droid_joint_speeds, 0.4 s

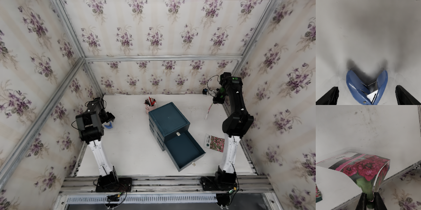R joints -9 133 144 -87 -1 -74, 481 -365 193, 25 0 -97, 89 -40 23, 8. L joints 18 129 99 -60 0 -25, 407 434 29, 2 0 -100, 69 -73 2, 74. Camera -133 49 889, 65 0 -76, -1 -100 0

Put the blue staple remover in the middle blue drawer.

[-0.25, 0.10, -0.04, -0.13, 0.00, -0.27, 1.00, 0.00, 0.05, 0.03, -0.01, 0.00, 0.01, 0.15]
